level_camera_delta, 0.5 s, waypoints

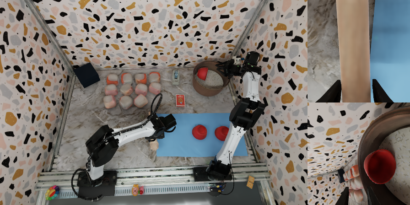R 399 777 682, -59 50 63, 41 86 -30, 27. L 4 913 305, -8 97 22, 99 6 9, 44. Camera 978, 1 87 49, 100 -1 0

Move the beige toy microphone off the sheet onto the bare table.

R500500500500500500499 L436498501502501494493
